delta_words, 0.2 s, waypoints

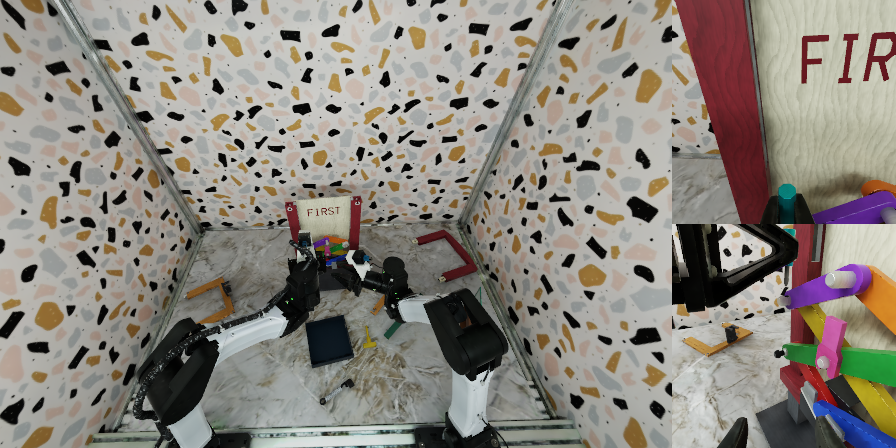R -12 696 459, -92 6 39, 39 -1 92, 39. L -101 611 494, -11 5 99, 99 2 10, 8. Camera 865, -2 73 68, 100 2 0

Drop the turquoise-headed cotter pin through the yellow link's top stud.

R right 0 tipaway 0 open 1 L down 2 tipaway 0 close 8
